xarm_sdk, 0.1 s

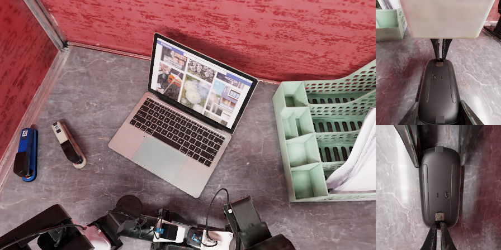R 248 -96 46, -1 21 -98, 100 3 -1, 8. L 247 -2 20, 5 -97 -25, -100 -5 1, 51. Camera 242 -4 761, 38 10 -92, 23 -97 -1
right.set_servo_cartesian([248.0, -96.4, 45.6, -179.6, -12.0, 91.6])
right.set_gripper_position(75)
left.set_servo_cartesian([246.8, -2.5, 19.5, 178.6, -75.6, -85.6])
left.set_gripper_position(468)

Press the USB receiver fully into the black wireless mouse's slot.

right.set_servo_cartesian([249.9, -97.0, 76.8, -180.1, -12.8, 91.6])
right.set_gripper_position(68)
left.set_servo_cartesian([246.8, -2.5, 19.5, 178.4, -75.6, -85.4])
left.set_gripper_position(381)
